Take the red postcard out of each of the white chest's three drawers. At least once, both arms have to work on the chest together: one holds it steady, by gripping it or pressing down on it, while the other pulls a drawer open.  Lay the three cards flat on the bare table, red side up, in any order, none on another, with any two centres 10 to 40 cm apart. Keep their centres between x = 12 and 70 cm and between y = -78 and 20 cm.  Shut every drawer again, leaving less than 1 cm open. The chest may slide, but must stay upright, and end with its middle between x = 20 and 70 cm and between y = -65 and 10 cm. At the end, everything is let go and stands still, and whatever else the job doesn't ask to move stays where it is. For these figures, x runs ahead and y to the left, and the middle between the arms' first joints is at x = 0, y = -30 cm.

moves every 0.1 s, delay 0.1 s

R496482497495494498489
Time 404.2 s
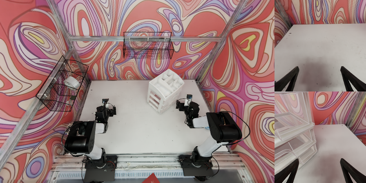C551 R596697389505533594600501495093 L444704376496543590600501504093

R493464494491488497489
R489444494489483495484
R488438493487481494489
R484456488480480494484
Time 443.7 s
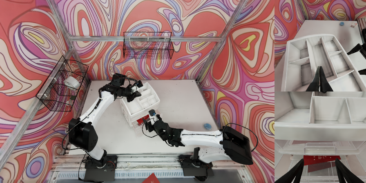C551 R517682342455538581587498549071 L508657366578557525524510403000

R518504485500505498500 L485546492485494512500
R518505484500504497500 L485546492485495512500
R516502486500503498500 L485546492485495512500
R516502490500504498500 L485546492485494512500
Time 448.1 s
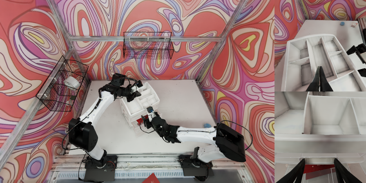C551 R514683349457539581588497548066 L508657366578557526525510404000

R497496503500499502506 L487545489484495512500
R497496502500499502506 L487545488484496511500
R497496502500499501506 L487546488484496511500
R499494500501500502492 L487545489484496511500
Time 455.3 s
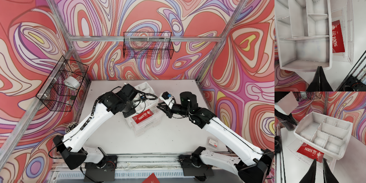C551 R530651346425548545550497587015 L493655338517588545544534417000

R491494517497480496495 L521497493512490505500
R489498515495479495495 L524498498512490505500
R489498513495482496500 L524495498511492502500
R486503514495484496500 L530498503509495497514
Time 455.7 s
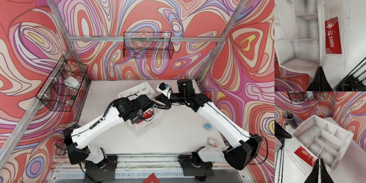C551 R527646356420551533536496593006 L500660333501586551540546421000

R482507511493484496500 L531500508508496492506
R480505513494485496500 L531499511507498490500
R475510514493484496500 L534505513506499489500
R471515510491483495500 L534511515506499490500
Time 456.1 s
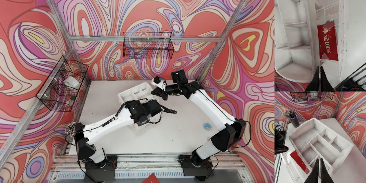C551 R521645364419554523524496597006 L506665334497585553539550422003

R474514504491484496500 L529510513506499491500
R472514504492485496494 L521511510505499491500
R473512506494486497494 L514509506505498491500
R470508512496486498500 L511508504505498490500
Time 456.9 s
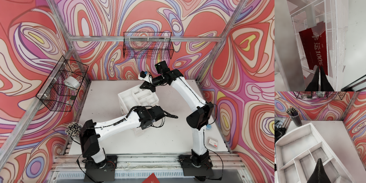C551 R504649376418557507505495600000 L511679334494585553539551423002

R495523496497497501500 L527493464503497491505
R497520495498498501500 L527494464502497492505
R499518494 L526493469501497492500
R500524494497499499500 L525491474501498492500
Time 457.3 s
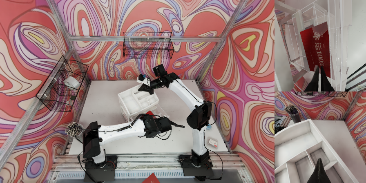C551 R502655377417556506503494600000 L517680323495584555538552424003

R502532496495499498500 L519489484501499493500
R504541499494499497500 L517488488500502493500
R506549499491500495500 L511484502501503494500
R509555498488501492500 L507480513502504495500
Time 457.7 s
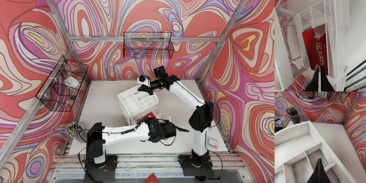C551 R501654376414550507502489599000 L520679320494582557538555426004

R511560497486501490500 L505477520503504496500
R511560497485502488500 L503476523503502494500
R511560496485502487500 L503476521504501493500
R511560496485503486500 L503477517504500492500
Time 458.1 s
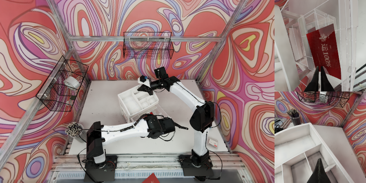C551 R500654376412546506500487599000 L518677325492581557534556425004

R511560496485503486500 L506476514505500491500
R511560496484503486500 L507475514505500490500
R511560496484503486500 L507474513505499490500
R511560496484503486500 L507474513505499490500
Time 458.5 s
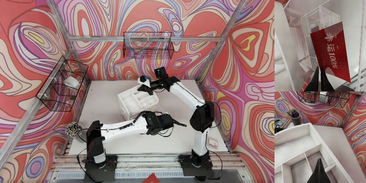C551 R500654376411546506500487599000 L517676328491581557533557425004

R512560496484503486500 L507474513506499489500
R511560496484503486500 L505476512506499490500
R511560496484503486500 L505478510505499490500
R511560496484503486500 L507478508505499490500
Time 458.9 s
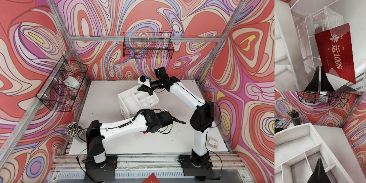C551 R500654376411546506500487599000 L516674331491581558534557425004

R512560496484503486500 L508478506505500490500
R512560496484503486500 L509478505505500489500
R511560496484503486500 L509478505505500489500
R511560496484503486500 L509478505505499489500
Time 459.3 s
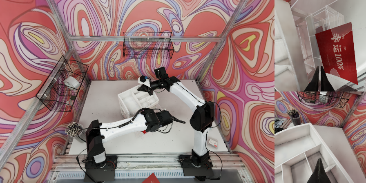C551 R500654376411546506500487599000 L516674331491581558533557425004

R511560496484503486500 L508480505505499490500
R511560496484503486500 L505484504504499492500
R511560496484503486500 L502492502502499496500
R511560496484503486500 L501498501
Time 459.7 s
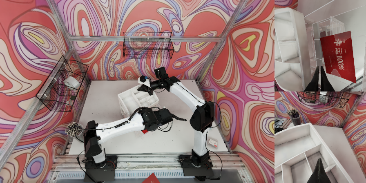C551 R500654376411546506500487599000 L518669332497579561539557428004

R512560496484503486500
R512560496484503486500 L500503500
R511560496484503486500 L500503500
R511560496484503486500 L500503500
R511560496484503485500 L500503500
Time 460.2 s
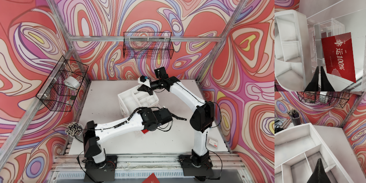C551 R500654376411546506500487599000 L518668332498579562539557428004

R511560496484503485500 L500503500
R511560496484503486500 L500503500
R511560497485503486500 L500503500
R511560497485503486500 L500503500
R512560496484503485500 L500503500
R512560496484503485500
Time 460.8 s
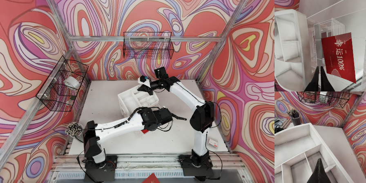C551 R500654376411546506500487599000 L518669333498579562540557428004

R511560496484503486500
R511560497485503486500
R511560497485503486500
R511560496484503485500 L501511508501499499500
R512560496484503486500 L503522517502497498500
R512560496484503486500 L501533522502496500496
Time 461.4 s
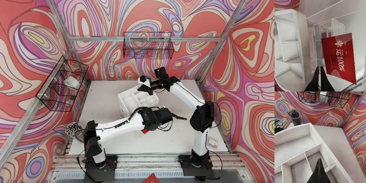C551 R500654376411546506500487599000 L518670334497579562541557429004

R511560496484503486500 L500539523501496502500
R511560496484503485500 L497534522
R511560496484503485500 L493528521501501501500
R512560496484503485500 L493520516501502500500
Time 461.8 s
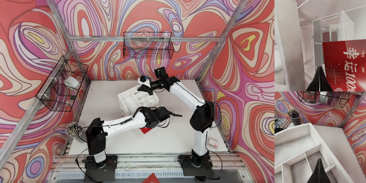C551 R500654376411546506500487599000 L516681341492579561544558432000

R511560497485503486500 L495515510501502500500
R511559497485503486500 L500513503
R511560497485503486500 L501516499
R512560496484503485500 L501520494497502499500
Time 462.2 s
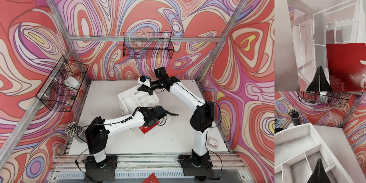C551 R500654377411546506500486599000 L514685345490577563544560433000

R512560496484503485500 L501524489494502499500
R511560496484503485500 L502525483488502497500
R511560496484503486500 L504525479484502495500
R511559496484503486500 L505522477481501494500
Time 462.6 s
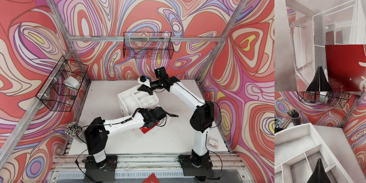C551 R500654377411546506500486599000 L514686345491576564544561434000

R511559496484503486500 L507522474478502493500
R511560496484503486500 L509521469475502491500
R512560496484503485500 L511519466473503489500
R512560496484503485500 L509516468475504492500
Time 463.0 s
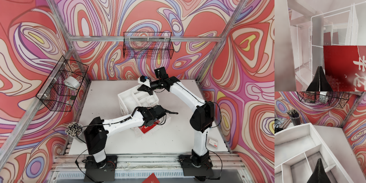C551 R500654377411546506500486599000 L515685344495581558549553431000

R512560496484503486500 L507512470478505494500
R511560496484503486500 L501507474480505497500
R511560496484503486500 L495502480482505499500
R511560495484503485500 L490498479479503501514
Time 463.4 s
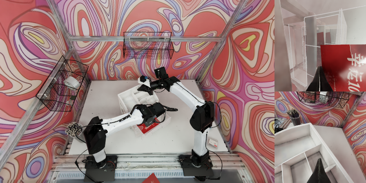C551 R500654377411546506500486599000 L517685340501588547552540424000

R512560496484503485500 L488494477478502503507
R512560496484503485500 L493495471474502504527
R511560496484503486500 L495500464470502505521
R511559496484503486500 L498506461470503504540
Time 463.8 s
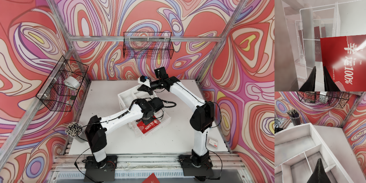C551 R500654377411546506500486599000 L515682337500595531552526419022

R511559496484503486500 L499508462472503504533
R512560496484503485500 L500506467477503502520
R511560496484503485500 L503506474481503500517
R512560496484503486500 L503507480485503499514
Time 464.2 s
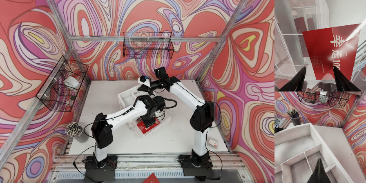C551 R500654377411546506500486599000 L516683330497599510551510415064

R511559496484503486500 L504507484487502498507
R511560496484503486500 L502508489490502498500
R511560495484503485500 L501508491492502498500
R512560495484503485500 L500511492493502499500
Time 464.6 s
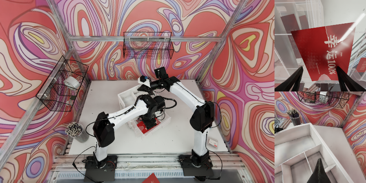C551 R500654377411546506500486599000 L517685328498600502551503414074

R512560496484503485500 L498512493493502500500
R512560496484503486500 L498511493494502500500
R511559496484503486500 L497511493494502501500
R511559496484503486500 L497511493495502501500
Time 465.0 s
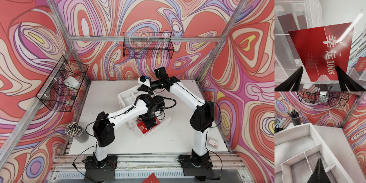C551 R500654377411546506500486599000 L517685328500600500552500414074

R511560495484503485500 L497510493495502501500
R512560496484503485500 L497510494495502501500
R512560496484503486500 L497510494495502501500
R511560496484503486500 L497510494496502502500
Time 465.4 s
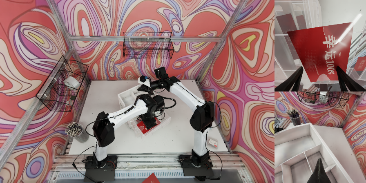C551 R500654377411546506500486599000 L517685328500600499551499414074

R511560496484503486500 L497510494496502502500
R511560495484503485500 L496509495497502502500
R512560495484503485500 L500507495495502501500
R512560496484503485500 L503504496493502500500
R511560496484503486500 L504503494492502500494
R511559496484503486500 L505502493492502499494
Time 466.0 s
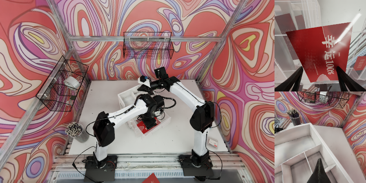C551 R500654377411546506500486599000 L517685327500600498551498414073

R511560496484503486500 L505501492494502498493
R512560496484503485500 L506501491494502498500
R512560495484503485500 L506501491494502498500
R511560496484503486500 L506501491495502498500
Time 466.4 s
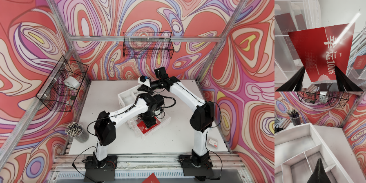C551 R500654377411546506500486599000 L517685328500600496552497414066

R511560496484503486500 L506501491495502498500
R511560496484503486500 L506501491495502498500
R512560496484503485500 L506501491495502498500
R512560495484503485500 L505501492495502498500
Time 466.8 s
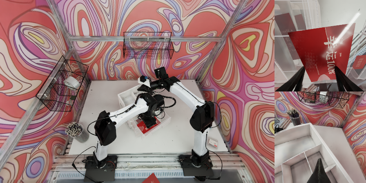C551 R500654377411546506500486599000 L518685328500600495552496414066

R512560496484503485500 L504501493496502498500
R511560496484503486500 L503501495497501499500
R511559496484503486500 L502502496
R511560496484503486500 L501502497
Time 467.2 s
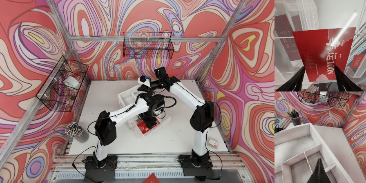C551 R500654377411546506500486599000 L519684327502600493551493414066

R512560496484503485500 L501502498
R512560496484503485500 L500502498
R512560496484503485500 L504500497500502498500
R511560496484503486500 L507498497501503497500
R511559496484503486500 L508496498503504493500
R511559496484503486500 L509494498505506489500
R512560496484503486500 L509492499507506485494
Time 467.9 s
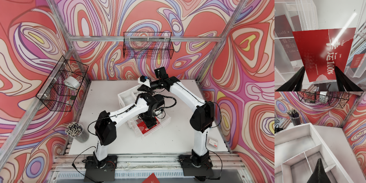C551 R500654377411546506500486599000 L519684327502600493550493413066

R512560496484503485500 L509489499508506483494
R512560495483503485500 L510487498508505481494
R511560495484503486500 L510485496507505480500
R511559496484503486500 L510483496507503480500
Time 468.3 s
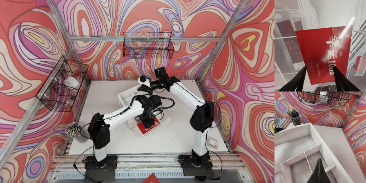C551 R500654377411546506500486599000 L518684327512599500546494411060

R511560496484503486500 L510481495506502481500
R512560495484503485500 L508478493505501482495
R512560495483503485500 L507476492504500483495
R512560496483503485500 L506474489502497485494
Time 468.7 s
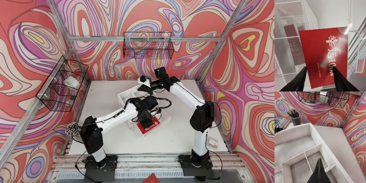C551 R500654377411546506500486599000 L518684328523597505545494411056

R511560496484503486500 L506474487500495488500
R511559496484503486500 L507475485497492490495
R511559497484503486500 L508476483495491491500
R511560496484503485500 L510473481493492491494
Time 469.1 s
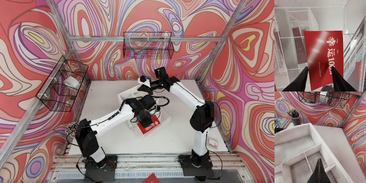C551 R500654376411546506500486599000 L518680328529595509550493414051

R512560496484504485500 L511470478493494490500
R512560497484504485500 L512469476492496490494
R512560497484504485500 L513471474492498490500
R512560497484504485500 L512473474492499491494
